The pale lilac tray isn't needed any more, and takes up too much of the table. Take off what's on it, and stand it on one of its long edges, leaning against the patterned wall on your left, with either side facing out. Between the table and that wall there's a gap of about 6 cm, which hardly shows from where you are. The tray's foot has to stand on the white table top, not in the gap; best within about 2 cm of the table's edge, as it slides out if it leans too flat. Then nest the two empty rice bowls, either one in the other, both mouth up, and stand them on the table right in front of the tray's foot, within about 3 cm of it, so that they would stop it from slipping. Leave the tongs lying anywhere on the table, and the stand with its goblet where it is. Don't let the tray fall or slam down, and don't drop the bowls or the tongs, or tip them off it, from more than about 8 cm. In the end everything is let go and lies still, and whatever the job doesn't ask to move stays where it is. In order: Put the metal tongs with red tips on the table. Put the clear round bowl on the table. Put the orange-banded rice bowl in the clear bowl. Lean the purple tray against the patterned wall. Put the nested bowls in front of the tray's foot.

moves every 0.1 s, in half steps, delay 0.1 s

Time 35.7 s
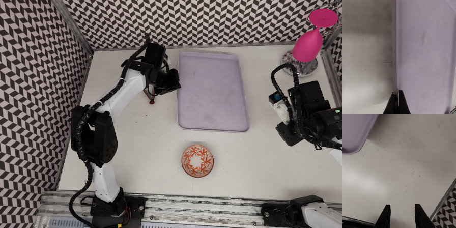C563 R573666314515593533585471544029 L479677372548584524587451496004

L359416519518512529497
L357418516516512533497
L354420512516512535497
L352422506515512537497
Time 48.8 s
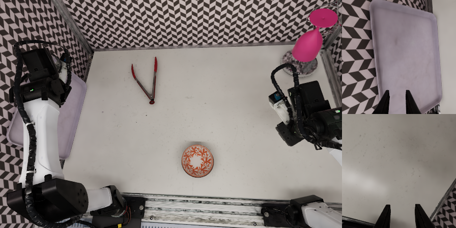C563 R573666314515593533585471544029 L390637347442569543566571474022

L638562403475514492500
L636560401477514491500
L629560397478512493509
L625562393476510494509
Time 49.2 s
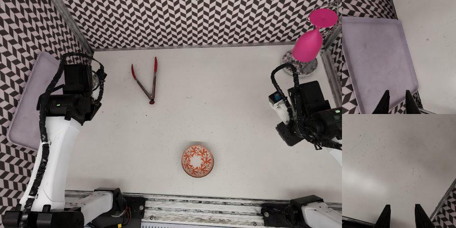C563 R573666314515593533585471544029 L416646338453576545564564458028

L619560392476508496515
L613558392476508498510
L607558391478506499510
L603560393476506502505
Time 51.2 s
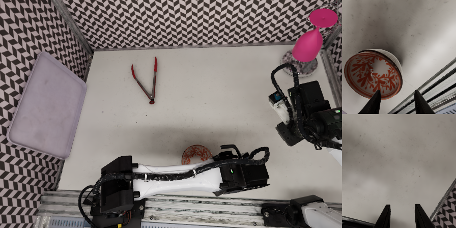C563 R573666314515593533585471544029 L513682288489596526539528412044

L475496484499500510500
L473496486499500510500
L475496486499500510500
L477496489499500508500
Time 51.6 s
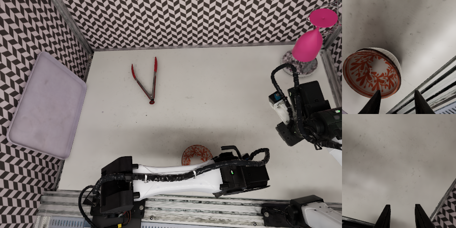C563 R573666314515593533585471544029 L512682287487596525539528412044

L482498495500500506500
L488498499
L492498501
L496496500
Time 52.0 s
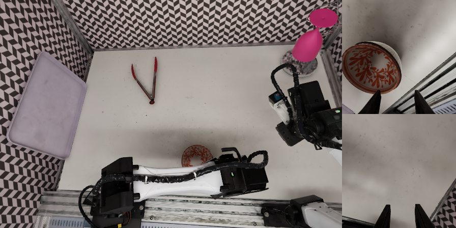C563 R573666314515593533585471544029 L510682286484596525538529412044

L500496500
L500496500
hold
hold
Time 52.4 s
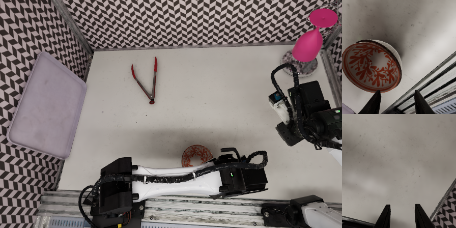C563 R573666314515593533585471544029 L510682286484596525538529412044

hold
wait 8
L498522506
L497544512
L495558516
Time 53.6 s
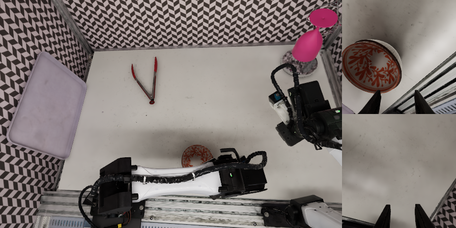C563 R573666314515593533585471544029 L508686286483595525538529412044

L501558520
L508552524
L506552526
L507536522
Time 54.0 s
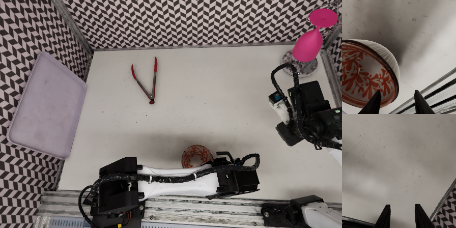C563 R573666314515593533585471544029 L507693287484596525538529412044

L509524515
L511512511500502500460
L505510512500502502460
L503510510500502502477
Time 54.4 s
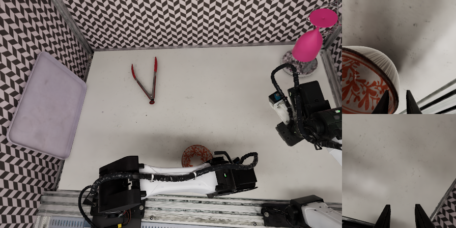C563 R573666314515593533585471544029 L508694289486595526539530413008

L502512506496502502492
L502512506496502502493
L502512506498500502493
L502484506
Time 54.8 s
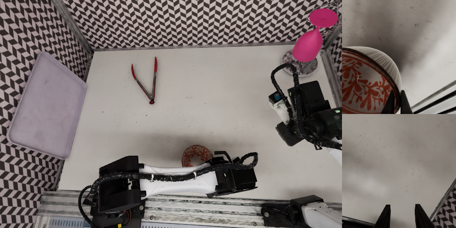C563 R573666314515593533585471544029 L508694289486595526538530412008

L500458506
L462442525
L421432541
L375438556
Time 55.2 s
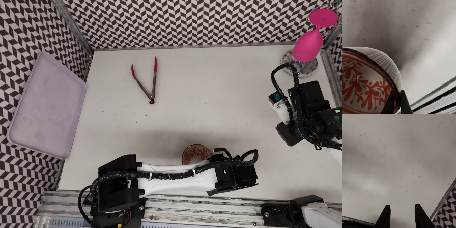C563 R573666314515593533585471544029 L506691291486596524539527412008

L352444564
L350458564502506506493
L356470564502510506493
L362476565504512504493
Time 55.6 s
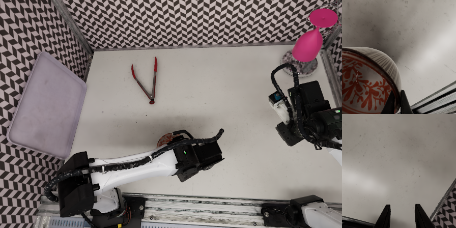C563 R573666314515593533585471544029 L481685301485596522543526414008

L366480565506512502493
L370482569506514502493
L374484571506516502493
L376488570506518502493
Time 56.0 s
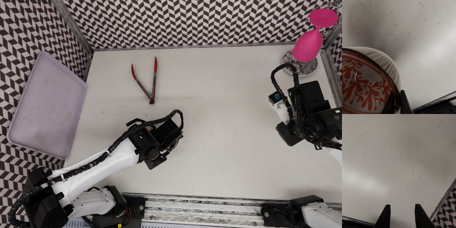C563 R573666314515593533585471544029 L453684312482596520546526415008

L380490570506520500493
L383492572506522498493
L385494578508524497493
L387496584510526497493
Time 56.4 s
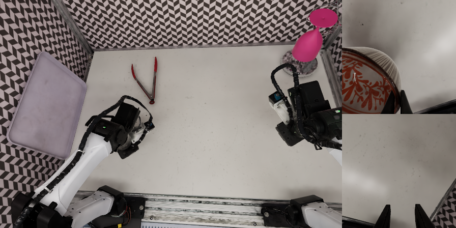C563 R573666314515593533585471544029 L429685320482597517548524415008

L388498588512528497493
L386502594514528499493
L383498602516526499493
L381488614522524501493
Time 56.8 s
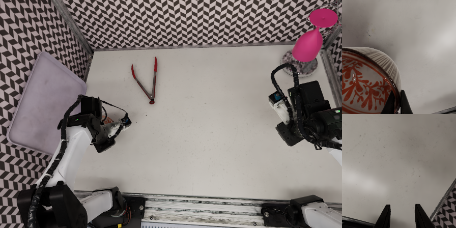C563 R573666314515593533585471544029 L408691326484598511546517413008

L378484624526522500493
L393482615528520502493
L409482602526518502493
L447478576524516502493
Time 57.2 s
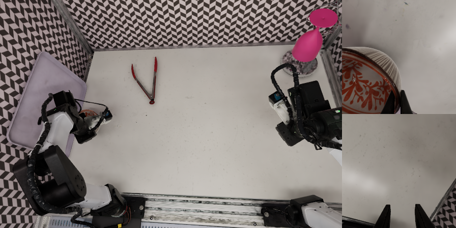C563 R573666314515593533585471544029 L393693335485598514544519412008

L476476558520514501493
L493476545518512501493
L497474542518508501493
L497474542518506501493
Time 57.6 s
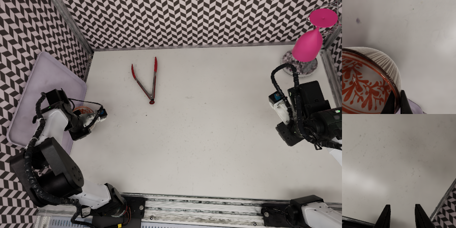C563 R573666314515593533585471544029 L390693337485598516540521411008

L497474542518504499493
L495476540518504501493
L494480532514502501493
L495490520508502501493
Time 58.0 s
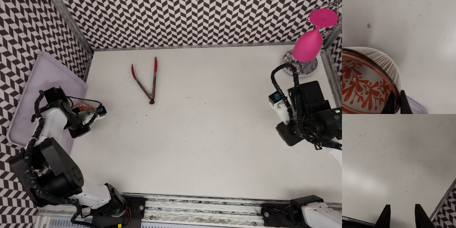C563 R573666314515593533585471544029 L390690342486596523538526412008

L499496508
hold
hold
hold
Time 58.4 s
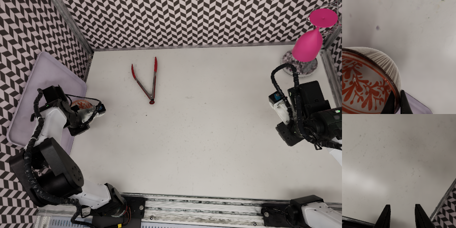C563 R573666314515593533585471544029 L390690343486596523538527411008

L490508499
L480518501
L480524499
L482528499
L490526499
L496532496
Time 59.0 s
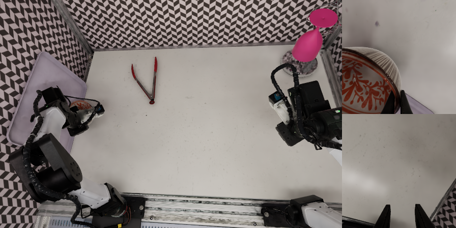C563 R573666314515593533585471544029 L387692344485596525537529412008

L499530490
L503526484
L503520484496498498529
L503516484498498498529
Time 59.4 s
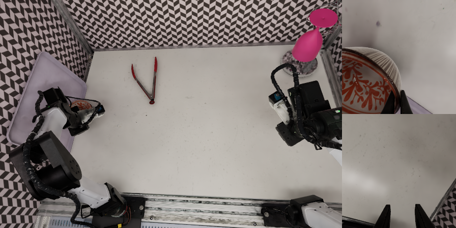C563 R573666314515593533585471544029 L386693346484595527537531412025

L505516482496498496521
L510522469490498495500
L512522467487498493500
L512520471490498495500
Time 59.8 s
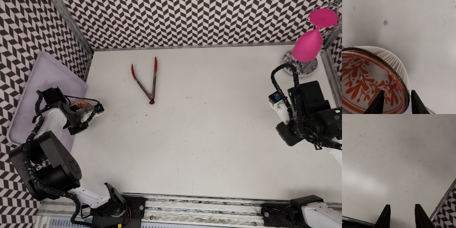C563 R573666314515593533585471544029 L386695345484595526537531412036

L512490473492498497500
L514462473494500496500
L522428472
L530406474
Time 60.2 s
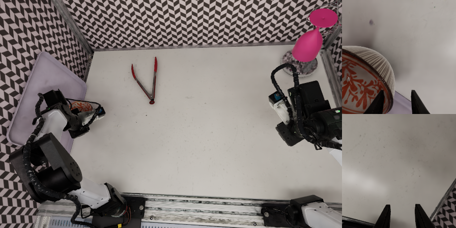C563 R573666314515593533585471544029 L388692341486596523538527411036

L552400474
L574408471
L580428471
L568442471494494500500
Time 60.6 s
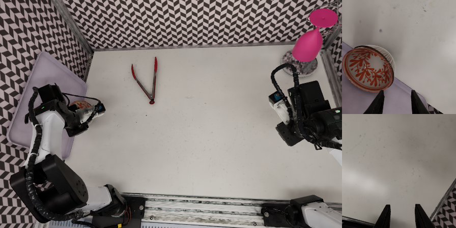C563 R573666314515593533585471544029 L398677338487595527535530411036

L537464480494492500500
L513478487496490502500
L500486494496492502500
L496486500498494504500
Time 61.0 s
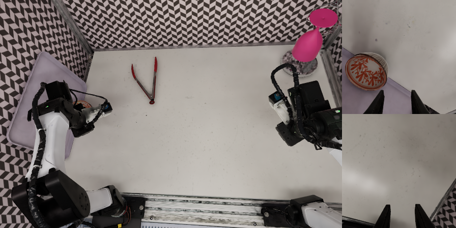C563 R573666314515593533585471544029 L403674335488596524537527411036

L494486502500494506500
L494486504502496506500
L496488506
L498492504
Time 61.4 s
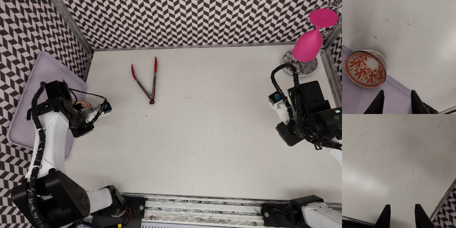C563 R573666314515593533585471544029 L402673335486596523538527412036

L498494504
hold
hold
hold
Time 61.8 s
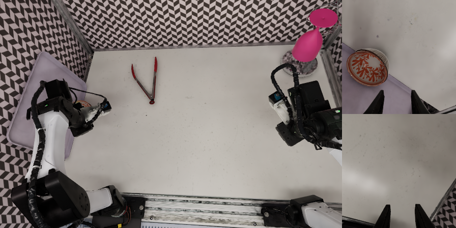C563 R573666314515593533585471544029 L402673335485596524538528412036

hold
hold
hold
hold
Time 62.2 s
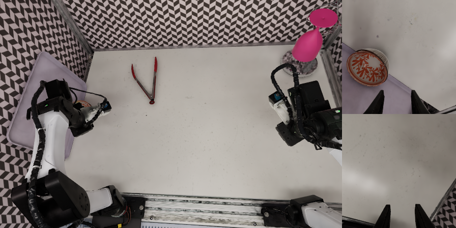C563 R573666314515593533585471544029 L402673335485596524538528412036

hold
hold
hold
hold
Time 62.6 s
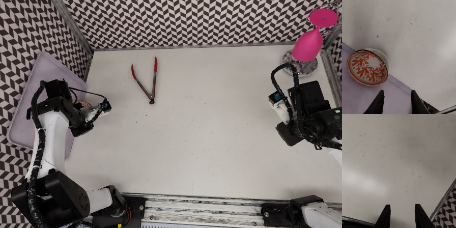C563 R573666314515593533585471544029 L402673335485596524538528412036

hold
hold
hold
hold
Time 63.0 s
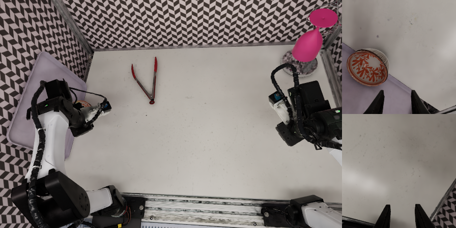C563 R573666314515593533585471544029 L402673335485596524538528412036

done
